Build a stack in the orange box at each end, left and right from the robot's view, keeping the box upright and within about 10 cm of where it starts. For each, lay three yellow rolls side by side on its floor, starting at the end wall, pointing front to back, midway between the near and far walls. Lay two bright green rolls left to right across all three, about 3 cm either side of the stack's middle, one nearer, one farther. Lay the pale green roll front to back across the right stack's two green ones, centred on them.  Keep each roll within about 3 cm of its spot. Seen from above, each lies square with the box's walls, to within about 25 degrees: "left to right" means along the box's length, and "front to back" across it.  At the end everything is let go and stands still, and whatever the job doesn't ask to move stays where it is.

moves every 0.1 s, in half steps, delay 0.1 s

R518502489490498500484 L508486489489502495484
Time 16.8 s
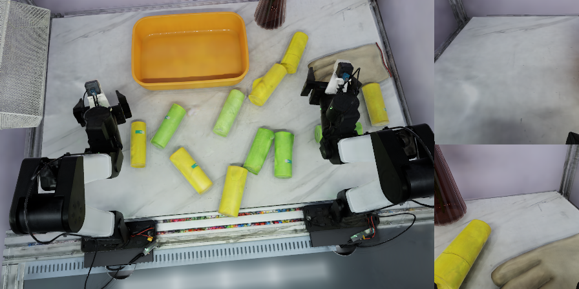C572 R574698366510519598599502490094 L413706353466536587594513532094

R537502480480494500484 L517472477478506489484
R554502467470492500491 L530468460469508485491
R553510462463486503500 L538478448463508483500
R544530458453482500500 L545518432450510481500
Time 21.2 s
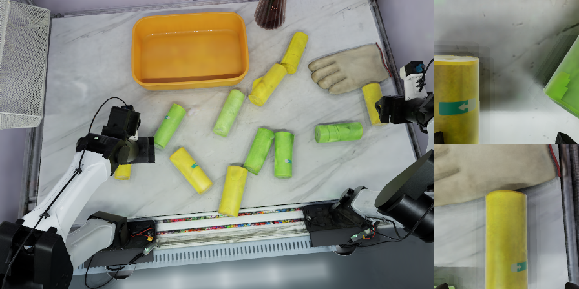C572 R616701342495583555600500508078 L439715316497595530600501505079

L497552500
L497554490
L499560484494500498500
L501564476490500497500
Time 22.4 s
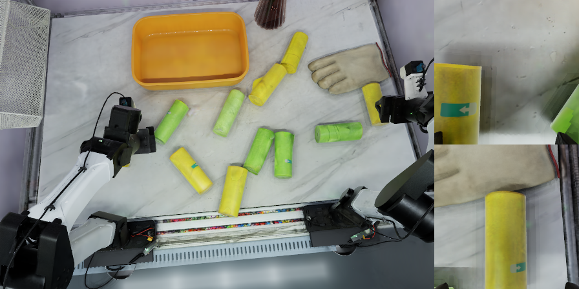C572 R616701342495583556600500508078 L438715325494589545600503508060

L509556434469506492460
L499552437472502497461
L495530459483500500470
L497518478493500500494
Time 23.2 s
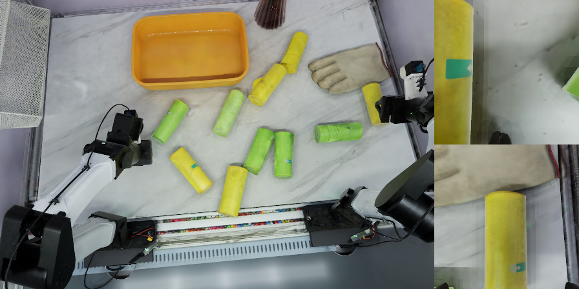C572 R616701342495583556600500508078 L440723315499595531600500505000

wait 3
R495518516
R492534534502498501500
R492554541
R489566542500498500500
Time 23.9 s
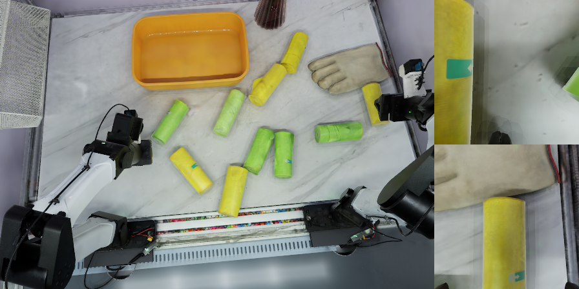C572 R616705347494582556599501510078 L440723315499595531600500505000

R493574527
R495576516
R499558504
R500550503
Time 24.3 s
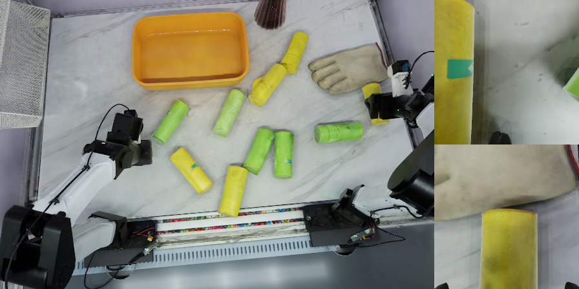C572 R615715350492582556599502511078 L440723315499595531600500505000

R502544501
R500544497
R496546492
R494542491
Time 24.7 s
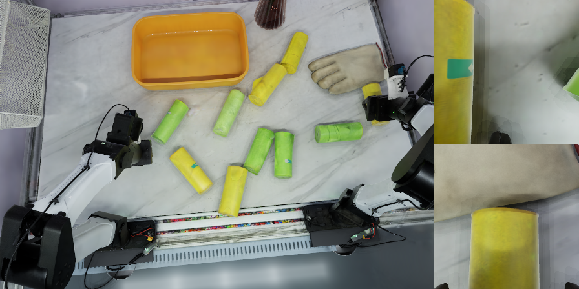C572 R615719351494582558599500511078 L440723315499595531600500505000

R494538491
R494536491
R494530491
R493526490
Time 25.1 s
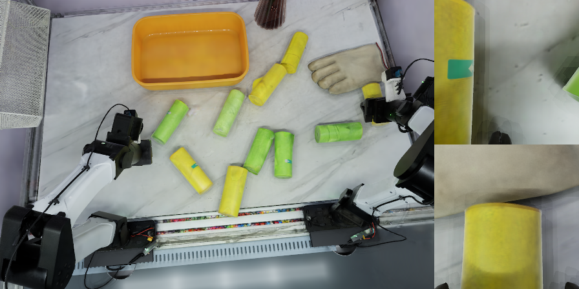C572 R616722352494581558599500511078 L439723315499595531600500506000

R492514487493502500500
R491504486493502500500
R491504486493500500460
R491504486494500501460
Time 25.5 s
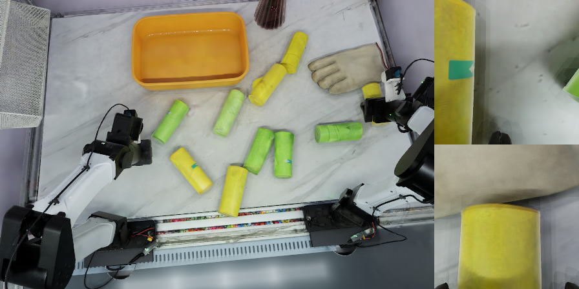C572 R616722351494581558599500511059 L439723315498595531600500506000

R493502490494500501460
R493502490496500499460
R493502490496500499460
R493502490496500499460
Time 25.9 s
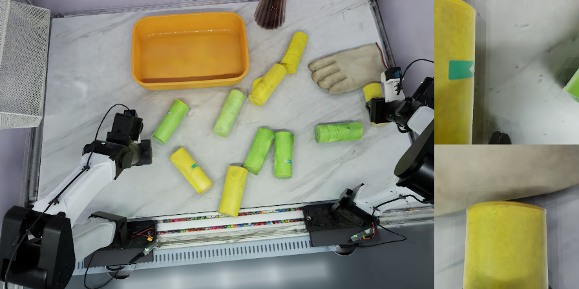C572 R616722351494581558599500511043 L439723315498595531600500506000

R493502490496500499460
R494502491
R496502492
R496502495
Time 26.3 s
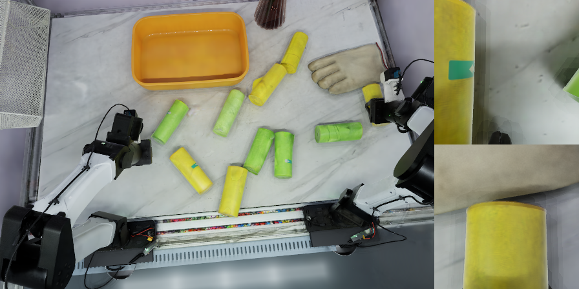C572 R615722350494582556599500511043 L439723315498595531600500506000

R498504496
hold
hold
hold
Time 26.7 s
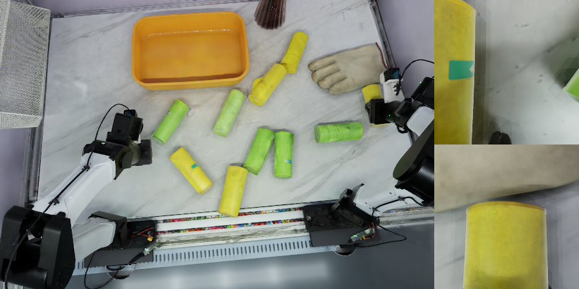C572 R615722350494582556599499511043 L439723315498595531600500506000

hold
hold
R498476499 L500492500
R498450499 L500482500
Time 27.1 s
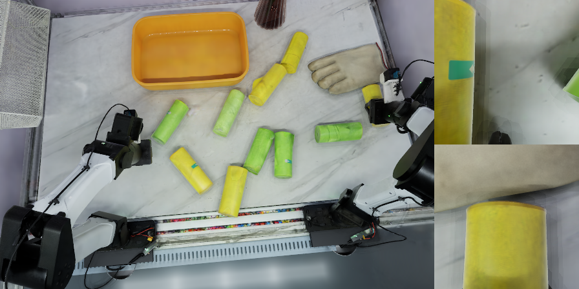C572 R615722350494583556599499511043 L439723316498595531600500506000

R496414502 L500464500
R497380515 L500448500
R487376525506502495490 L502426504
R469394522504504495490 L502414501
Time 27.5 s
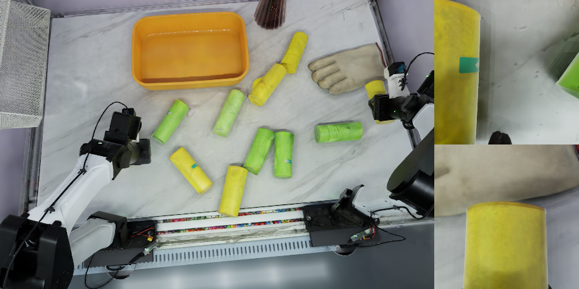C572 R613708351495582557599498511043 L440717316499594533600499506000

R453424517 L512418491494502501540
R449440519498506499490 L520428480493504502540
R449446525500508497490 L531448471493506502540
R450444531504510495490 L539460467493508502539
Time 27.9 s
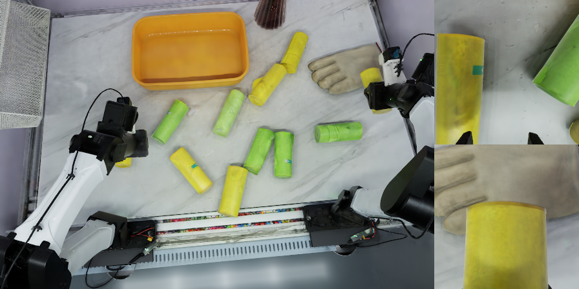C572 R603700353495584554599497514043 L442704316499594534600499504047

R450446535506510495490 L542470469496506502531
R452448539508512493490 L546472474499504502512
R449452542510512493490 L548474478
R450454545510514493490 L550476479502500501500
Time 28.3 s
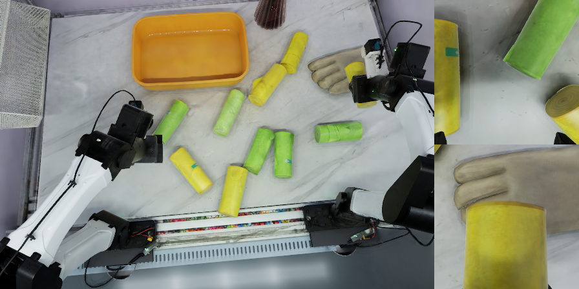C572 R591697356496585553599495515043 L450702311501594533600500499077

R448458547512514494490 L549478481503500500500
R449460549512514494490 L549484481503500500500
R448468551511514495490 L549488481502500501500
R448476551509514494490 L550488482503500502500
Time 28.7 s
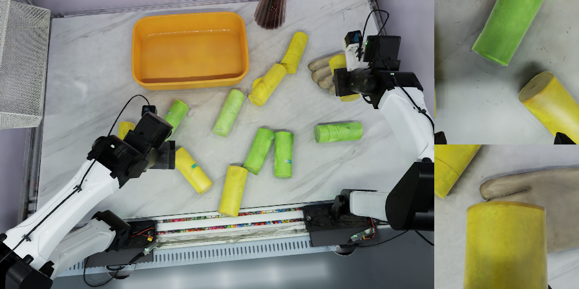C572 R579694360499584554599492514043 L458700308503594534600499495077

R447478553509514494490 L551490481
R447478553509514494490 L550490479503500502500
R445476554511514495490 L550490479
R444476553511514495490 L549490481504500501500
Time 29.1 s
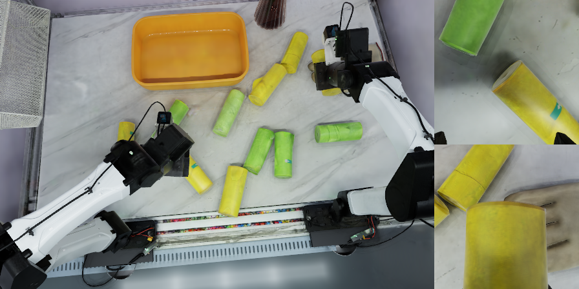C572 R568694364502584554598489514043 L467700304503594535600499492077

R442478552511514495490 L550492479
R441478553511514495490 L548492478504500501500
R441478551509514494490 L550492479
R441480551509514494490 L550490479504500501500
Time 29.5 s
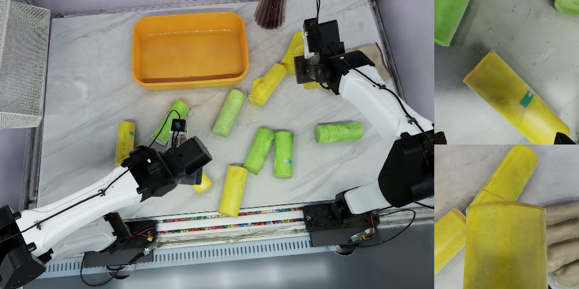C572 R556694369505584554598486513043 L475700299505593536599499489077

R441480551509512494490 L549490477504502501500
R440482548509512494490 L549492474
R440484548508512496490 L549492474505502504500
R438484547508512496490 L549492474505502504500
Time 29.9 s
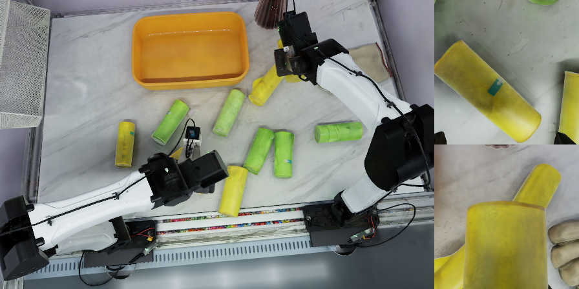C572 R544693374507583555598484512043 L483699295507592537599498486077

R438486547508512496490 L549492474506502502500
R438486544508512493490 L547494473506502502500
R438488544508512493490 L545496473506502502500
R439490542508512493490 L547496473505502504500
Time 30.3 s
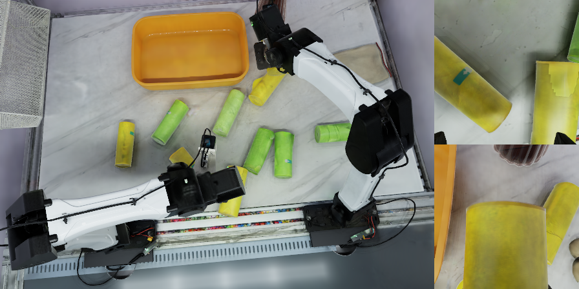C572 R532692379509582556598482511043 L492699290509592539599498483077

R439492542506512492490 L547498473506502502500
R440494541506512492490 L549500471506504502500
R465496531505510494490 L530500482505502504500
R471498526505510494490 L529502484505502504500
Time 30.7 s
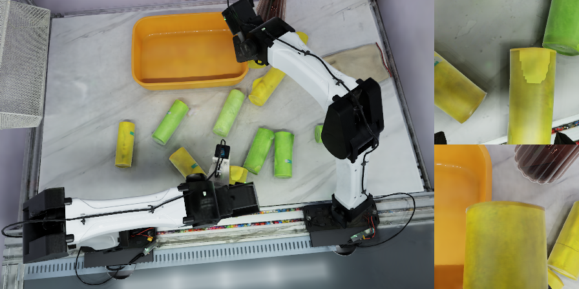C572 R520692384511582557598480510043 L498700285510591540598498480077

R477500525503510492490 L529502487506502502500
R468498531506510495490 L532504484506504502500
R476502522506508495490 L524502488506502502500
R483506517505508494490 L522502491
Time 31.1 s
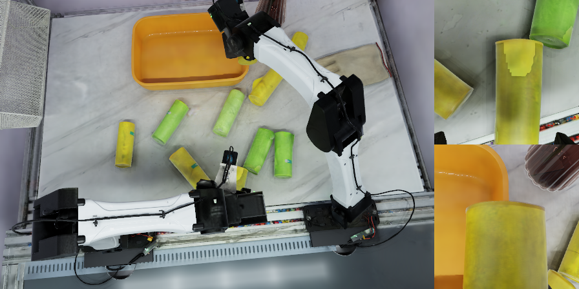C572 R515692386513582556597479508043 L502701282510591540598498479077

R489504519505508494490 L520502493506502502500
R487502525506508495490 L520504493
R486504522506506495490 L519506494
R487506521506506495490 L519504494
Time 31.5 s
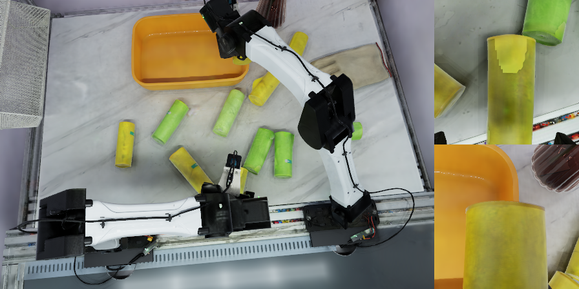C572 R513693387515582556597477508043 L504702281510591541598498479077

R486506519506506495490 L519504494
R487506521506506495490 L519504491504504501500
R491504518505506496490 L515502493
R498502516505506496490 L512500497
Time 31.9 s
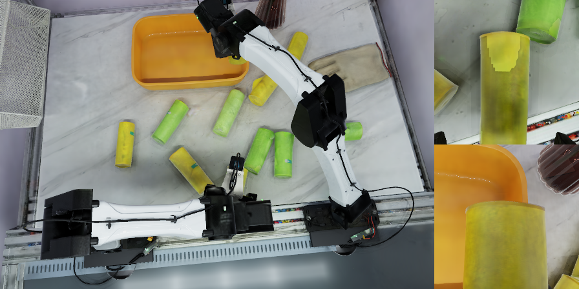C572 R510694388515582556597477508043 L505703280511590541598497478077

R502500514507506498490 L508502499
R502500514507506498490 L506502499504502505500
R501500516507506498490 L506502499504502505500
R501500516507506498490 L506500499504502505500
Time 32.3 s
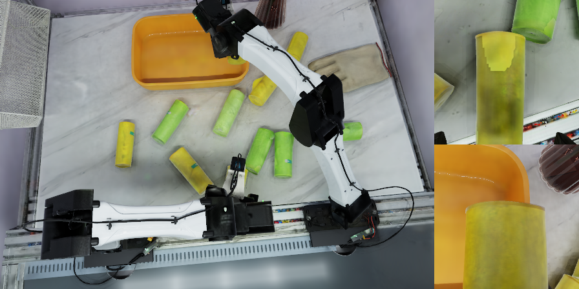C572 R510694388516582556597476507043 L506703280512590542598497478077

R501500513507506498490
R501500508504504498490
R501498506 L496500499
R499496504 L494500501
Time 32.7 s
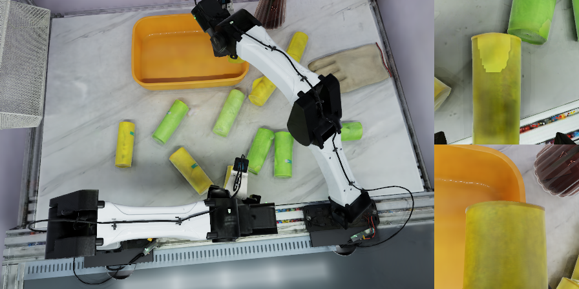C572 R510694390518580557597475504043 L507703280511590543597499478077

L496502499
hold
hold
hold
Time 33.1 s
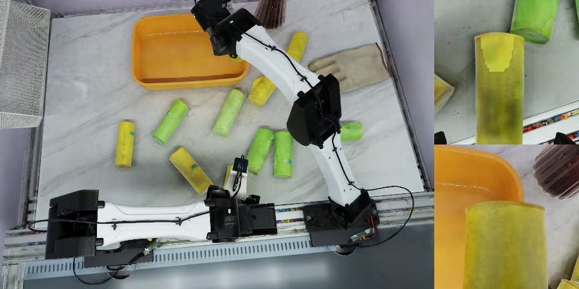C572 R510694390518580558597475504043 L506703280510590543597500478077

hold
R492522511 L501516513
R485542527 L501532526500498500500
R482562534 L501548533
R482572534 L497560535499498502500
R488570531 L500564527
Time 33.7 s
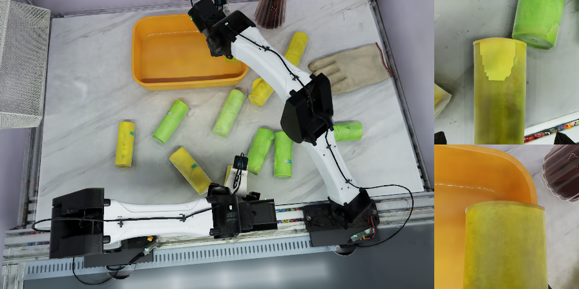C572 R507705394520581556596473505043 L506709284508590543598501480077

R489562532 L504564518
R491556528506500505490 L506564509
R496556522505500504490 L505558506
R502548514 L506540505
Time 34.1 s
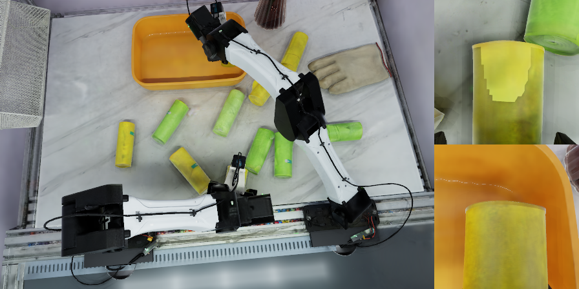C572 R505712396519580557597474504043 L506718285507590543598502479077

R511544513 L506534505
R517540510 L505532504
R516528509 L499530502
R515516511 L496532502
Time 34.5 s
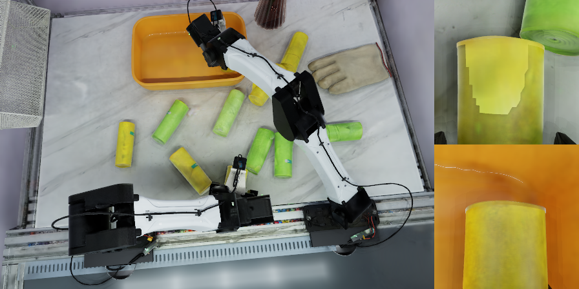C572 R506720395520581556596473505043 L507721286509589544598500479077

R511500515504500505490 L496530502
R511500513504498505490 L496532502
R511498508 L494522501
R510494507 L494510501
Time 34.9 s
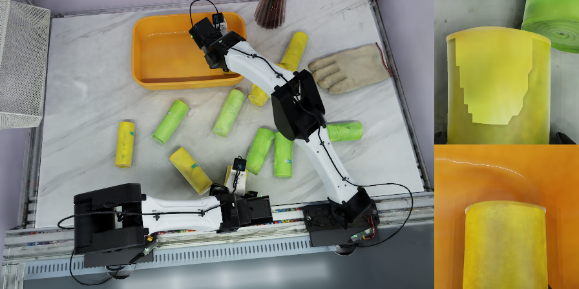C572 R507722397519579557596474504043 L507724286509589544598500479077

R508488503 L494498501
R509486502 L493494502
R509486502 L493490502
R509486502499500504518 L494490501498500499460
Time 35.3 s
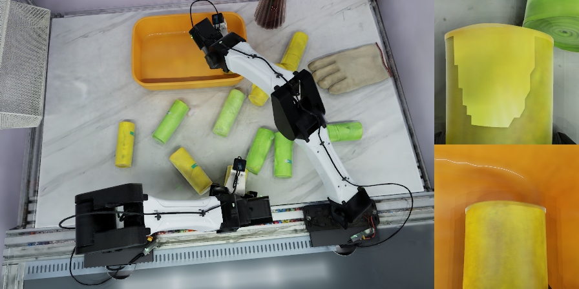C572 R507722397519579558596473504043 L507724286509590544598500479077

R509486502499500504518 L496490502498500499460
R509486502499500504516 L499488502498500496460
R509486502 L499488502498500496460
R509486502 L500488503498500496460
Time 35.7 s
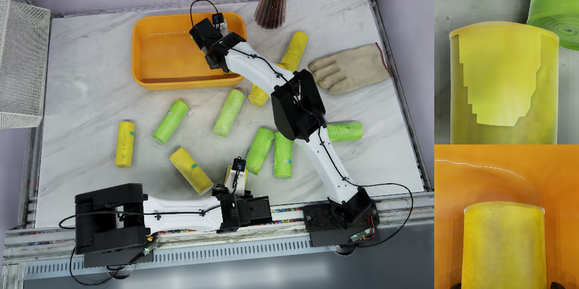C572 R507722397519580558596474504059 L507724286508590544598501479046

R504486501 L499490502498500496460
R503486500 L500490503
R502486501 L502492501
R500488500
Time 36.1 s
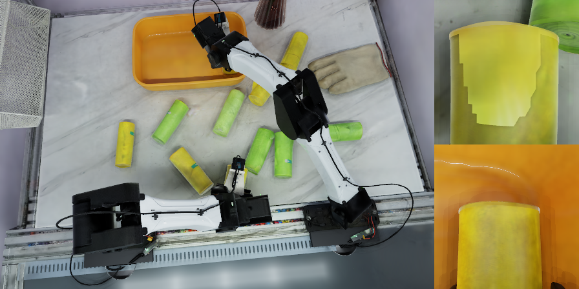C572 R508721397518580557597475504059 L507723286510590543598499480046

R500492500
L498504499
hold
hold
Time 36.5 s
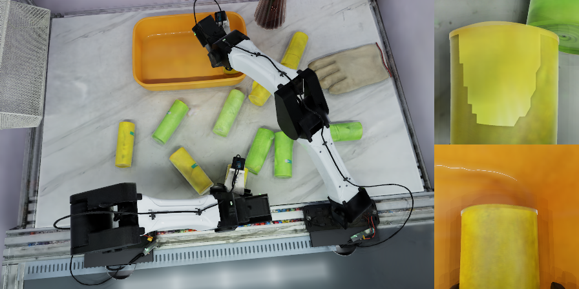C572 R508720397518580557597476504059 L507723286510590543598499479046

hold
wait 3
R497492500 L500474500
R497486500503498500500 L500446500
R496478502 L499418504502498501490
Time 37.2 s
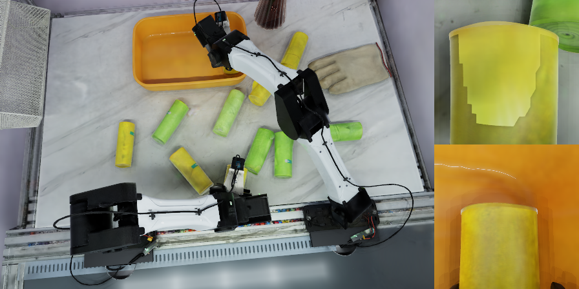C572 R508720397518580557597475504059 L505722286509590543598500479046

R495470504506500502500 L504398508
R495472504508500503500 L498408509
R492460507509500504500 L479420522501496508490
R489452505511498505500 L466428532501496516490
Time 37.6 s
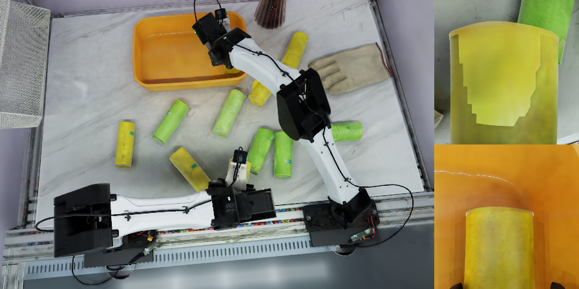C572 R508716397517579558597476504059 L507707287511589543598497480046

R489442505512498507511 L458434546501494516490
R492436504514498508511 L459438552502496514490
R496436502514500508506 L454448556503498512490
R499438502516502509500 L457454558503498512490
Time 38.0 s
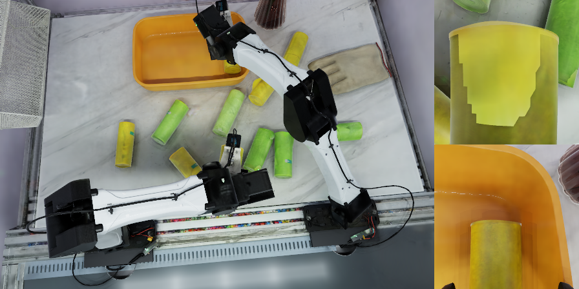C572 R508704397513577563598480504069 L500699297503590544599504486046

R506446502513508509500 L458462561503500512490
R513452502508512509500 L463464564503500510490
R522462501506514509500 L463468564503500510490
R530470500504516508500 L464470566504500508490
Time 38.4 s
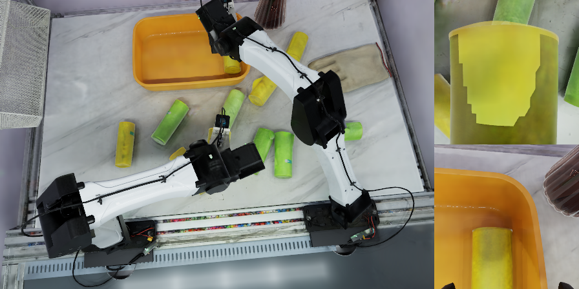C572 R509697396512575565598483502069 L493696306497590544599509489046

R534472498504516508500 L466472567504502508490
R542478496504516508500 L467476568504502508490
R545490493502516507500 L469478569505502506490
R544498495501516506500 L471480570505502506490
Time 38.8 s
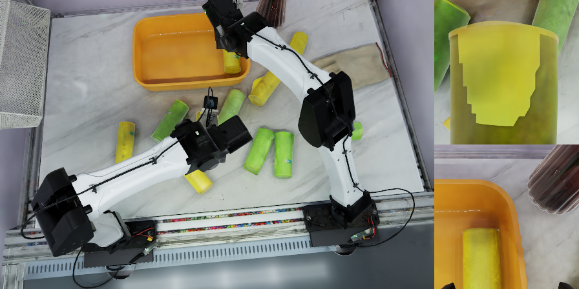C572 R515692395514575565599486496069 L486694317491590544599514492046

R540500497502516507500 L472484571505502506490
R538502498504514508500 L474486575504502505490
R540502497504514508500 L476490579505500506490
R539500501507514508500 L476494579502500507490
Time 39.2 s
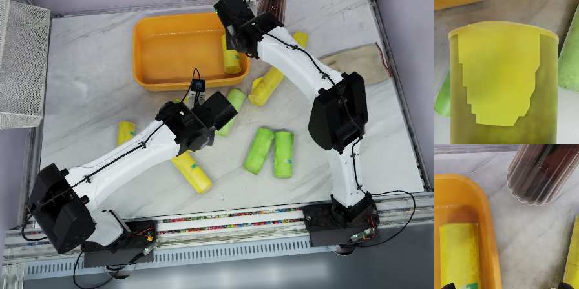C572 R523692392517576563598486489069 L477693328486589544598518495046

R535500503507514510500 L478496578502502507490
R535502503507514510500 L478494578504502508490
R535506503507514510500 L478494581504502508490
R535506503509514512500 L478494581504500508490
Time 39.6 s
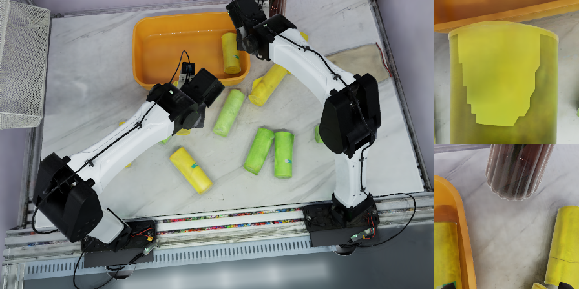C572 R530692391519576562598488484069 L471693338482588543598522496046

R533508502509514512500 L474494583505500506490
R530510502509514512500 L472494581505500506490
R529510504509514512500 L471494583504498508490
R529514504509514512500 L473494584504498508490
